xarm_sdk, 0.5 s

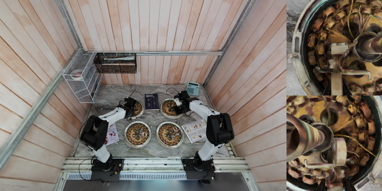R 372 -225 76, 30 9 -95, 26 -97 -1, 24. L 367 183 66, 48 9 -87, 18 -98 -1, 10. Camera -138 49 907, 64 1 -77, 0 -100 -2
right.set_servo_cartesian([372.0, -225.3, 76.1, -179.6, -18.1, 14.9])
right.set_gripper_position(229)
left.set_servo_cartesian([367.0, 183.1, 66.0, -179.4, -29.1, 9.9])
left.set_gripper_position(96)

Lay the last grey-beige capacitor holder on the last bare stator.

right.set_servo_cartesian([376.8, -225.2, 72.9, -180.2, -19.0, 15.1])
right.set_gripper_position(0)
left.set_servo_cartesian([368.3, 183.3, 66.2, -179.6, -29.3, 10.1])
left.set_gripper_position(0)
